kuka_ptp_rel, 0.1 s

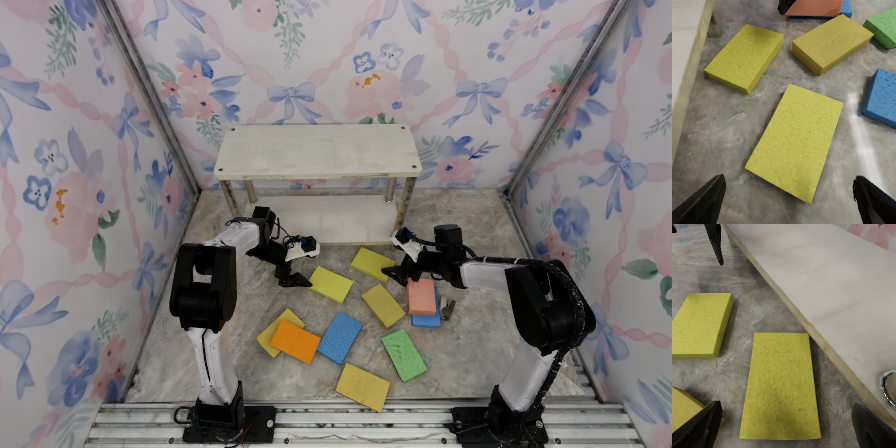R joints 13 107 53 12 -39 -30, 408 -98 71, 42 75 -51, 88 -48 1, 92. L joints -5 116 80 -50 49 85, 371 143 73, -3 -76 -65, -100 4 -1, 92. Camera -113 69 872, 63 0 -78, 0 -100 0

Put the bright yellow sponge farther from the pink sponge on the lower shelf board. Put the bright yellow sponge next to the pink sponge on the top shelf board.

L: PTP_REL {A1 -1.44, A2 3.22, A3 5.60, A4 -4.03, A5 -1.53, A6 3.40}
